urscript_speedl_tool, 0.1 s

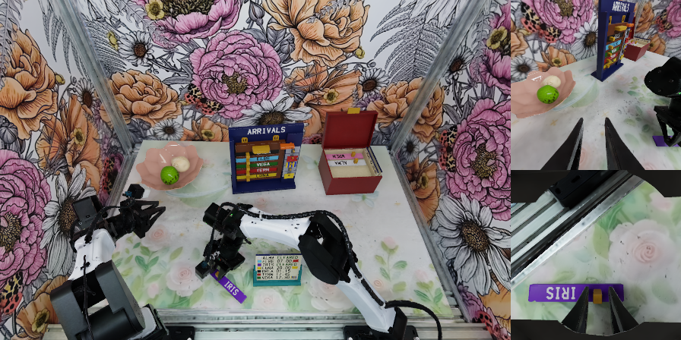R -100 859 317, -37 84 -41, -76 -2 65, 28. L -274 710 455, 62 35 71, 75 0 -66, 26. Camera 887, 1 76 65, 100 -2 0

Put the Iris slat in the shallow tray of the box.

speedl(in_tool([-0.005, -0.001, 0.006, 0.00, 0.00, 0.00]), a=5) # right
rq_move(176) # right
speedl(in_tool([0.000, 0.000, 0.000, 0.00, 0.00, 0.00]), a=5) # left
rq_move(182) # left
